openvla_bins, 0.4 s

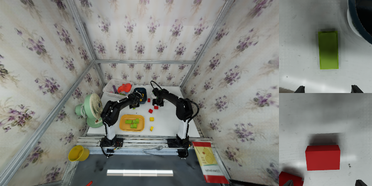R 200 143 924, 3 59 81, 99 9 -10, 65. L -63 148 907, -10 40 91, 97 -17 19, 49. Camera 854, 2 -66 -75

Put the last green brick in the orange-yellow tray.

128 133 135 126 128 127 186 128 130 135 129 127 127 141
